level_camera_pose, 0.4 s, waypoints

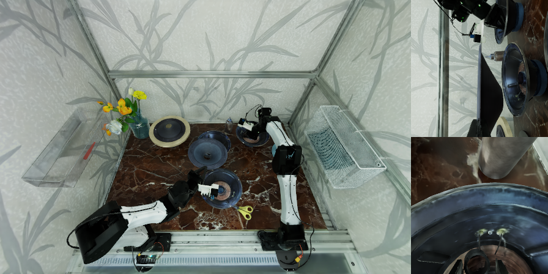R 264 826 704, -41 84 36, 45 -16 88, 32. L -4 702 384, 54 8 84, -5 100 -6, 2. Camera 890, 0 77 64, 100 0 0
R566707426459584536545484588032 L499675346554508584495600494002

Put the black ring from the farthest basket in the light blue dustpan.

R566709426460585535546485588027 L499675346554508584495600494000
